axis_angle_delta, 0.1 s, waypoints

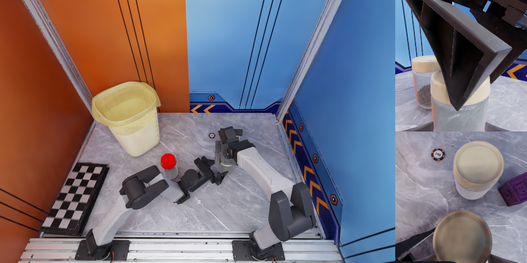R 330 -203 108, 53 -4 -85, -6 -100 1, 71. L 345 -182 43, 60 -79 7, -80 -60 0, 71. Camera -126 -67 881, 64 0 -77, 0 -100 0

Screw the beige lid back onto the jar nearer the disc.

right position: -0.2 0.2 0.2; rotation: 0.11 0.22 -0.97 4.7; gripper: 6.1
left position: -0.1 0.1 -0.8; rotation: 0.65 0.75 -0.06 1.3; gripper: 6.1
